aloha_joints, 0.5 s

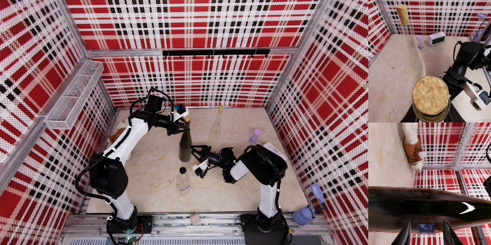R joints 33 114 31 82 -30 -89, 322 7 133, 46 89 -1, 1 1 100, 43. L joints -18 100 93 -43 56 45, 357 40 290, 7 -90 -44, -100 -8 0, 30. Camera -120 49 898, 64 0 -77, 0 -100 -1
[-0.317, 1.739, 1.617, -0.753, 0.972, 0.787, 0.31, 0.583, 1.993, 0.550, 1.436, -0.520, -1.560, 0.45]

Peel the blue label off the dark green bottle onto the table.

[-0.317, 1.739, 1.618, -0.752, 0.973, 0.787, 0.00, 0.583, 1.990, 0.550, 1.428, -0.520, -1.563, 0.26]
